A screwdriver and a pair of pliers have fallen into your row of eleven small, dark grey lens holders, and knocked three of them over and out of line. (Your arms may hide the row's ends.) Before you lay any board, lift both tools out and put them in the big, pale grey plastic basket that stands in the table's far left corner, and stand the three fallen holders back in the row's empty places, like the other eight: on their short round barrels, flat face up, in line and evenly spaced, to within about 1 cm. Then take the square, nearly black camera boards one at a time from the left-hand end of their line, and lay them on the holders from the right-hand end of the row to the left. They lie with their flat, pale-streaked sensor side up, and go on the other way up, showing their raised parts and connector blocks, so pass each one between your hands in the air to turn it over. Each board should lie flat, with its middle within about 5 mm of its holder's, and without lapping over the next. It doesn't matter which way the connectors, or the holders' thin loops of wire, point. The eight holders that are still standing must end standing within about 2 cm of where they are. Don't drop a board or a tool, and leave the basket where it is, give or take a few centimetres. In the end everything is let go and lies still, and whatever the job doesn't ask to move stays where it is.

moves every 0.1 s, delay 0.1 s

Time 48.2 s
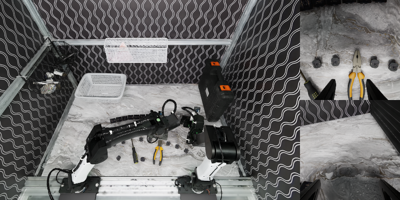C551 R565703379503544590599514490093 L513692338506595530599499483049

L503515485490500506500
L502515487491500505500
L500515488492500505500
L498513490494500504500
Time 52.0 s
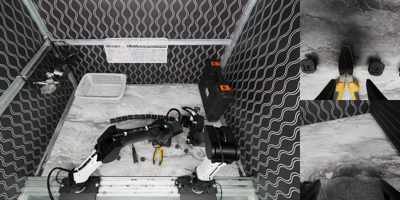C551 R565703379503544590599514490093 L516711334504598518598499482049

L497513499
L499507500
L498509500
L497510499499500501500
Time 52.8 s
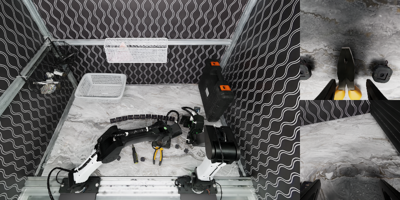C551 R565703379503544590599514490093 L515715333503598518598500482049

L493510498
L496505499
hold
L498501501
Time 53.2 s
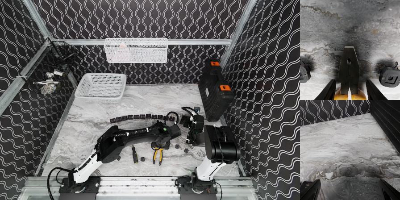C551 R565703379503544590599514490093 L514717333502599517598501482049

L498501500
L498501500
hold
hold
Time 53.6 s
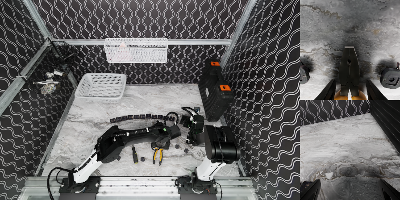C551 R565703379503544590599514490093 L514717332502599517598501482049

hold
hold
hold
L499499500499500500462
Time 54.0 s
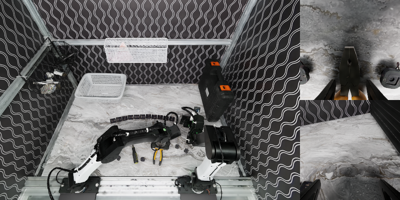C551 R565703379503544590599514490093 L514717332502598517598501482049

L499499500499500500462
L500499500499500500478
L501501496498500500485
L502501496499501500485
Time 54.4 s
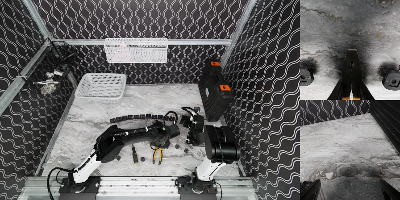C551 R565703379503544590599514490093 L513717334502598518599501483025

L502501496499501500485
L493495493497500504490
L484490490495500508490
L483479491496499508490
L488468494498497506490
L510454504503497495490
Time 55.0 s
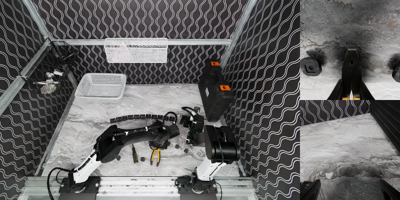C551 R565703379503544590599514490093 L509715331495599512598507483025

L527442513507497485490
L517440525509495481490
L501438533509493481490
L484445537508491483490
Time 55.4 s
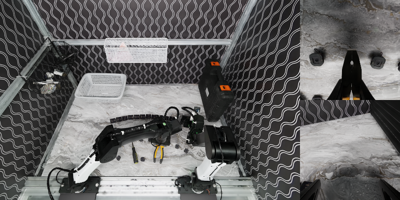C551 R565703379503544590599514490093 L513702334506599516599496485025

L475456542507489486490
L475468538506490489490
L477475534505492490490
L479476532505493490490
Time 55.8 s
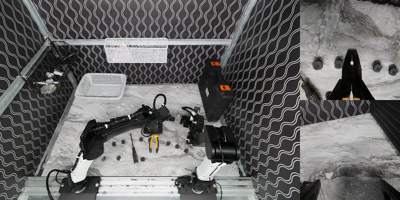C551 R565703379503544590599514490093 L503693345512597520599488498025

L479474532505494489490
L479470535507493488490
L478469537507493488490
L480471535508494488490
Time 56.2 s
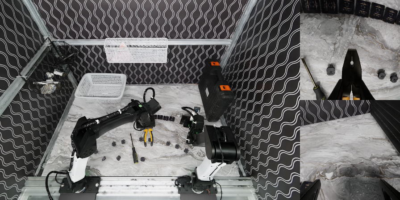C551 R565703379503544590599514490093 L493690353516596522598483507025

L480472536508494488490
L479473536508494488490
L480473536508494488490
L479472537508493488490
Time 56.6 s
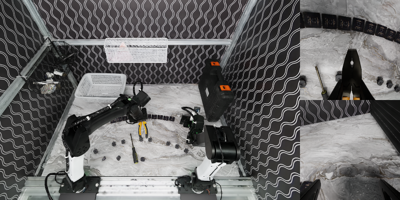C551 R565703379503544590599514490093 L484686362520595525596476515025

L479472538509493488490
L480472537509493488490
L479473538509493488490
L478473539510493488490
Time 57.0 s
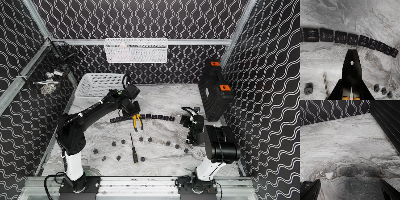C551 R565703379503544590599514490093 L475683372524593529592469525025

L479473538510493488490
L478473539510493488490
L478472540511493488490
L479471540511493488490
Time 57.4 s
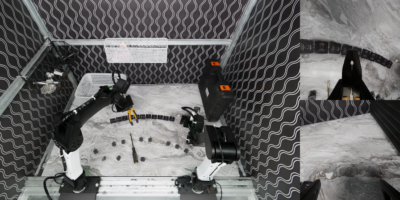C551 R565703379503544590599514490093 L465682381527591532586463534025

L478471542512492488490
L478471544512492488490
L480471546513492489490
L479472549513492489490
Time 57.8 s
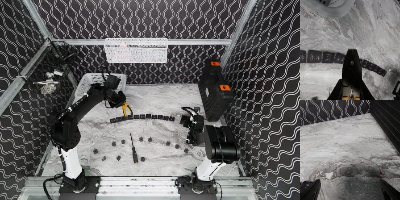C551 R565703379503544590599514490093 L454679389529588537580456541025

L479477550512492489490
L479483549510492489490
L477487548509491489490
L476486548509490489490
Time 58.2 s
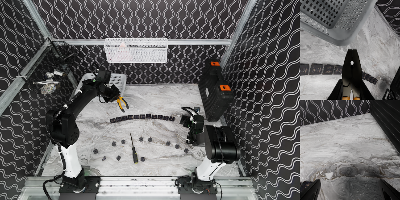C551 R565703379503544590599514490093 L445677399531585543572449547025

L477484547510491489490
L476483549511490489490
L475484550511490490490
L475485549511490490490
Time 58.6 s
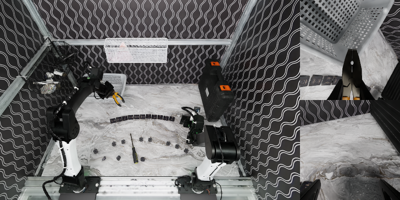C551 R565703379503544590599514490093 L436677409532582548563444554025

L475487550511490490490
L474488550511490490490
L474487550511490490490
L473493547510492492490
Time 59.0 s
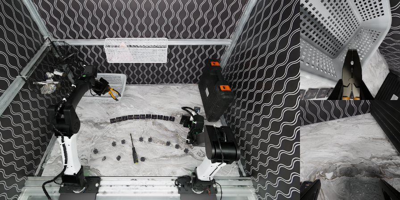C551 R565703379503544590599514490093 L426679419531579553553439559025

L472499544508493494490
L474502539507495496490
L478500543510496497490
L482496546512497498490
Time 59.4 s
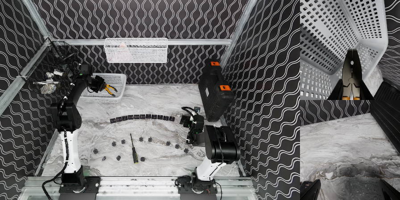C551 R565703379503544590599514490093 L417683429529577556547437562025

L487491544514498498490
L493498543514499498490
L496508541514500498490
L498509541514500498490
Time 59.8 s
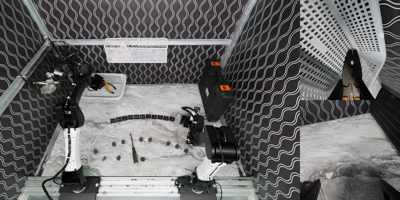C551 R565703379503544590599514490093 L414687438529574561546434559025

L498517537513500498490
L499517532512500498490
L499507528512500498490
L499506523510500498490
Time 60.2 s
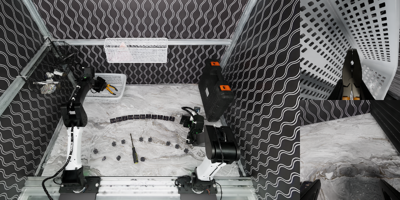C551 R565703379503544590599514490093 L414698443529573562546433558025

L500508518508500498490
L500508516507500498490
L500508515507500498490
L500504515507500499490
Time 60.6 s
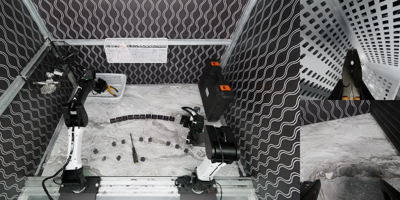C551 R565703379503544590599514490093 L414702444529574561546433559025

L500505514506500498490
L500504514507500498490
L500504515507500499490
L500501515507500499490
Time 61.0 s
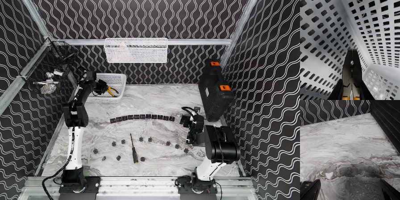C551 R565703379503544590599514490093 L414706444529575560546434560025

L500500515507500499490
L500500514507500498490
L500498514507500498490
L500495515508500499514
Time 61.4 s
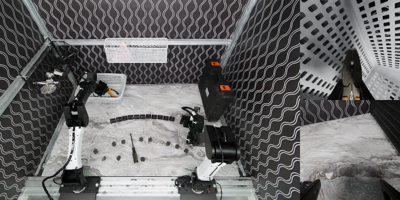C551 R565703379503544590599514490093 L414708443529575559545435561025

L500495515508500499513
L500495514508500499511
L500497513507500499500
L499499510505500499500
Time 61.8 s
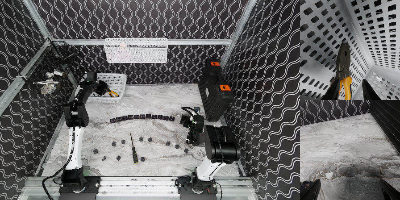C551 R565703379503544590599514490093 L414706445530573562545432558037

L499501508504500500500
L498504505
L498506503
L498508501
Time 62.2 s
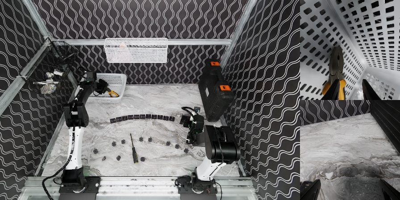C551 R565703379503544590599514490093 L414704447530570565545429555037

L499509499
L499507498
L498503498
L498499499
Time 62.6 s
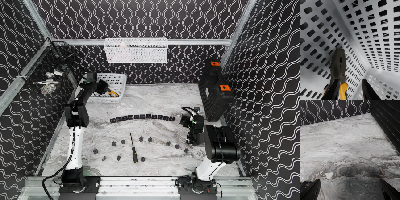C551 R565703379503544590599514490093 L414707447530570564545430555037

L499499499
L499499499
hold
hold
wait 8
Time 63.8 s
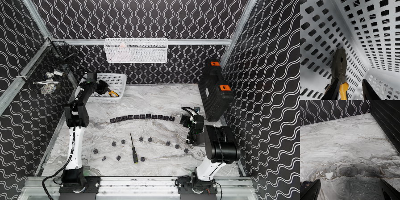C551 R565703379503544590599514490093 L414707447530571564545430556037

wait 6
L499496498
L499493497
L498485494
L497470494
L497451496504500500500
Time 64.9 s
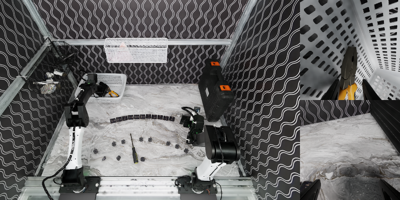C551 R565703379503544590599514490093 L414712444530574560544434560037

L497435500506500500500
L499421497507501500500
L501414490506501500500
L503430490505501500500
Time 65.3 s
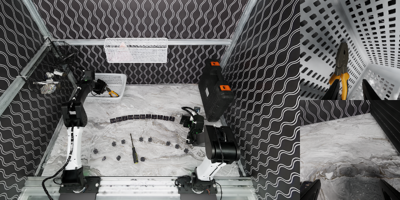C551 R565703379503544590599514490093 L412698442530573561544433560037

L504434480504502501500
L504441469502502501500
L503453458500504503500
L502459456500505505500
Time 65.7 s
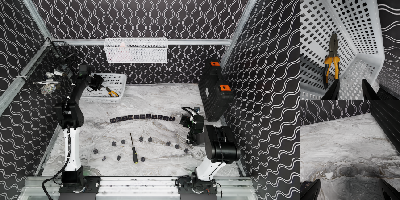C551 R565703379503544590599514490093 L413683434530574561545433559037

L501468463501506505500
L501478464501506506505
L501487460499506506505
L501490463499506506500
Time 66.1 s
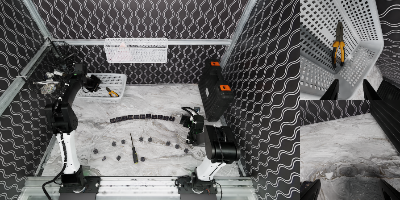C551 R565703379503544590599514490093 L414679420530577556551438559041

L505487465501506507500
L510486464502506507500
L515489460501507507500
L513486475503506506500
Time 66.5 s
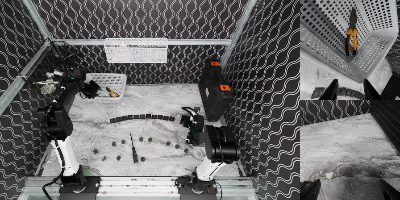C551 R565703379503544590599514490093 L414679407527582550557444561041

L518487478504506506505
L521492474503507506505
L524496464500507507500
L520492474502506505500
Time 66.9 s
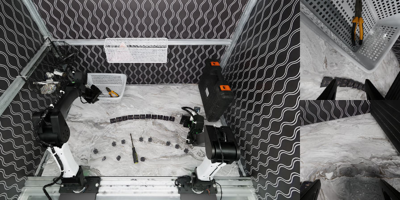C551 R565703379503544590599514490093 L419680397526584547563448558045

L520490476503505506500
L521494472501505506500
L524497466500506507500
L521495474501505505500
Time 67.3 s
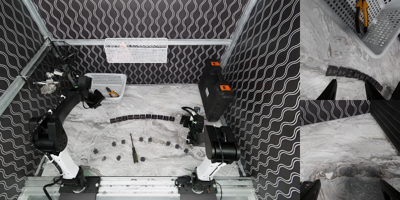C551 R565703379503544590599514490093 L425680387524586544569453555045

L520495473500505505500
L520498471499504506500
L523501464498505507500
L520500470498504505500
